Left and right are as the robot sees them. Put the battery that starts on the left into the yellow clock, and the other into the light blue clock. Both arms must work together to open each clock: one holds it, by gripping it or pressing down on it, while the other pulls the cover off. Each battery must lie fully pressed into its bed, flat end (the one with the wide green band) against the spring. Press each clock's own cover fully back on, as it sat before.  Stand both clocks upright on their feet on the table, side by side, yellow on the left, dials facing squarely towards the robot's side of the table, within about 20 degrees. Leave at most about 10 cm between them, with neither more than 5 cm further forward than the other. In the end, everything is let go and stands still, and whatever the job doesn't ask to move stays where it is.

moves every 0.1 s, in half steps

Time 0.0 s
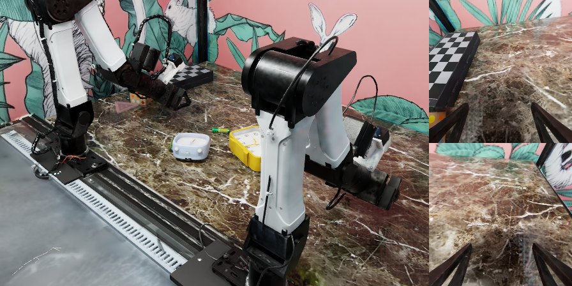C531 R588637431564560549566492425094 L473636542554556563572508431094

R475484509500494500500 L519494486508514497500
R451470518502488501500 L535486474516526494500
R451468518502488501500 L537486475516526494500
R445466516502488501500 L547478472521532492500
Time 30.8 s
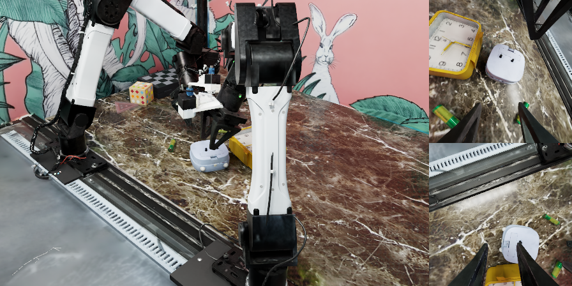C531 R497623454458590487458494591044 L490631489522569431422470445053

R502542588513500501500 L487460501472458534486
R502524566513500501500 L485460494472458534486
R503508543513500501500 L484458487475458533486
R503492528510500502500 L481458479475458533486
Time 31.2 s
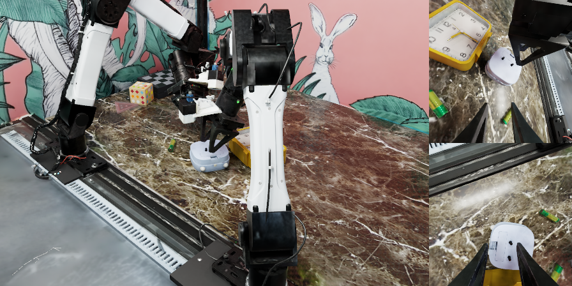C531 R496629460458590487459493591044 L488628489524565428440451436032

R505488524510500502500 L480456472476458531486
R506488522508500501500 L484458471477456529486
R505490519508500501500 L488464473477456529486
R503494514506500501500 L497472477479456528489
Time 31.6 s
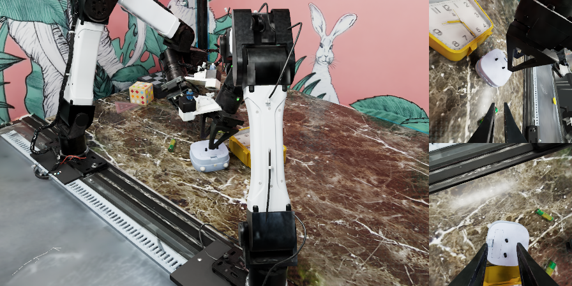C531 R496628462458590490458491590044 L484625484528561426463436433011

R503498508 L505480478480456526492
R502500505 L512490477480456526494
R502500505 L518496477481456524500
L525500478481458524500
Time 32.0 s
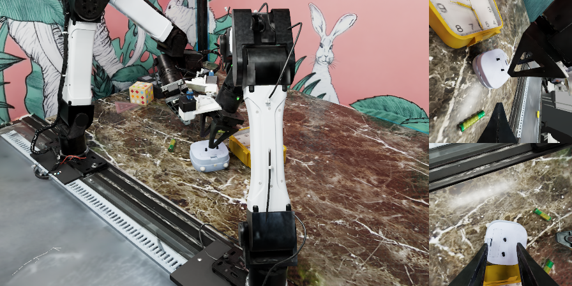C531 R496628463458590491458489590044 L483626480533559426489425435000

L528502480481458524500
L529500484482460521500
L528498486486464518500
L528494490488468512500
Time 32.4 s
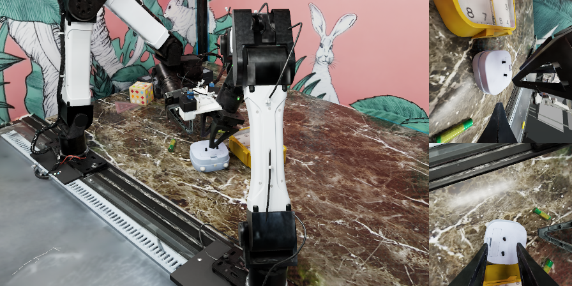C531 R496628463458590491458489590044 L485629476537558427512419442000

L525488498493476506500
L522488499494478504500
L521488496494480504500
L519492491493480506500
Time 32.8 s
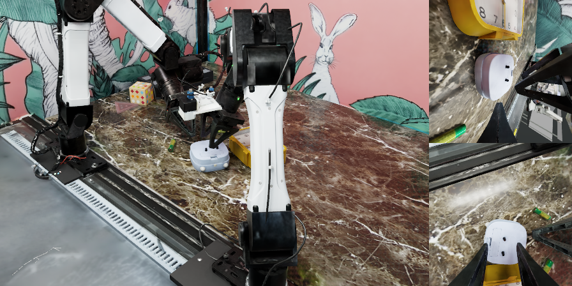C531 R497628463458590491458489590044 L487631475541558429523418447000

L519492491493480506500
L519488497495484502500
L516484503499490497500
L517482505501494494500
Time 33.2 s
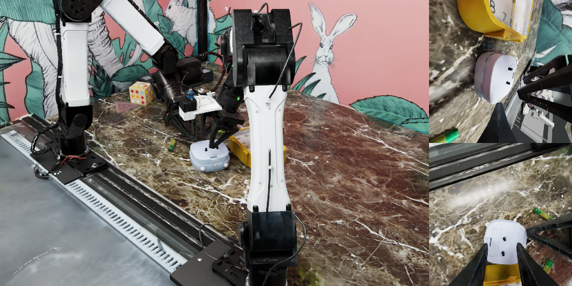C531 R497628463458590491458489590044 L487632473542557430532418452000

L514482504501496492500
L512482503503498493500
L510482502503500493500
L506484501503500493500
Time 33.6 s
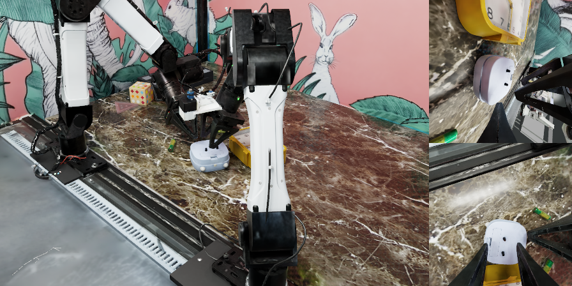C531 R497628463458590491458489590044 L488631474544557430531418452000

L506488501
L504494502
hold
hold
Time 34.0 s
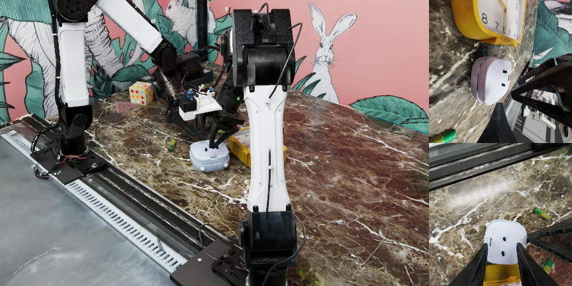C531 R497628463458590491458489590044 L489630474545557431529418451000

hold
R503508497 L500508500
R506514496 L500514500
R509522493500502500500 L499520497
R510530487 L497526497499502502500
R507528488 L497530497
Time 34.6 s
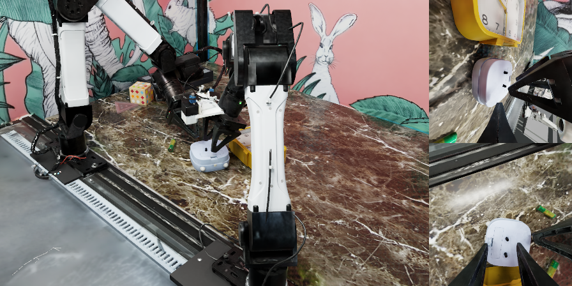C531 R498631463458590491459490591044 L489631474546557431528418451000

R502520494 L497532497
R499516497 L494530498498504504500
R500518496 L494526498499502506500
R499522491 L494524499501502507500
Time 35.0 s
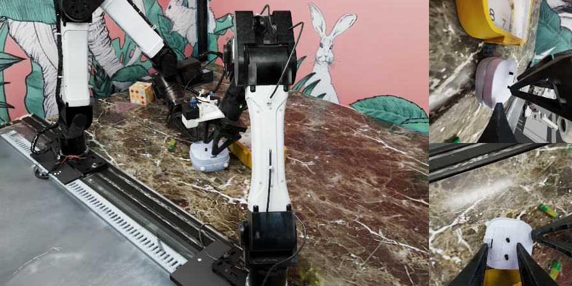C531 R498633463458590492459489591044 L489633474545557431529418451000

R499522491 L493522501502502505500
R499524491 L491524501503502508500
R501524494 L490528502503502508500
R499520491 L490526502503502508500
